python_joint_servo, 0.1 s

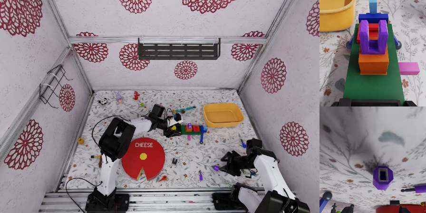R joints -21 58 30 -60 -32 95, 158 -270 63, 22 47 -85, -91 42 -1, 46. L joints -31 122 76 -2 48 39, 362 -59 76, 0 -87 -49, -100 0 -1, 60. Camera -129 61 885, 64 -1 -77, -1 -100 0
right.servo_j([-0.369, 1.019, 0.530, -1.046, -0.558, 1.658])
right.gripper.move(0.046)
left.servo_j([-0.539, 2.123, 1.329, -0.035, 0.840, 0.679])
left.gripper.move(0.060)

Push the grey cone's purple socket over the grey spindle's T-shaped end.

right.servo_j([-0.413, 0.992, 0.499, -1.065, -0.541, 1.613])
right.gripper.move(0.047)
left.gripper.move(0.048)
